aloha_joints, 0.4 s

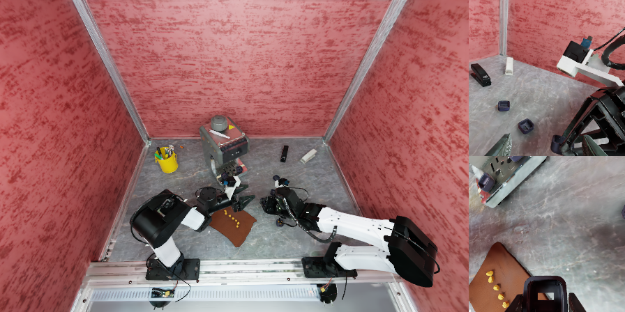R joints 49 70 32 -6 8 51, 238 -72 104, 58 42 -70, 7 -88 -47, 30. L joints -36 96 21 74 31 -10, 256 6 165, 38 -93 -3, -91 -37 17, 54. Camera -139 79 870, 64 -2 -77, -2 -100 1
[-0.624, 1.668, 0.360, 1.286, 0.550, -0.175, 0.57, 0.847, 1.226, 0.553, -0.097, 0.144, 0.887, 0.31]

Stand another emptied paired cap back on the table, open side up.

[-0.621, 1.668, 0.356, 1.288, 0.553, -0.175, 0.57, 1.004, 1.450, 0.501, -0.123, 0.611, 0.838, 0.20]
